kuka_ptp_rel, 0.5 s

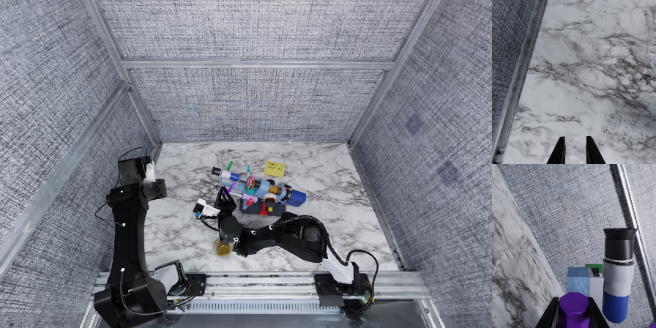R joints 72 131 73 67 62 -76, 298 150 176, 98 17 9, -2 -39 92, 24. L joints 19 64 65 -55 4 6, 278 386 229, 59 12 -80, 20 -98 0, 19. Camera -132 55 878, 63 0 -78, 0 -100 0

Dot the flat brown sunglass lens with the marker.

R: PTP_REL {A1 -0.11, A2 -0.24, A3 -0.75, A4 0.51, A5 -0.08, A6 0.05}
R: GRIP(8.5)
L: PTP_REL {A1 0.00, A2 0.00, A3 0.00, A4 -0.06, A5 0.13, A6 0.00}
L: GRIP(19.1)
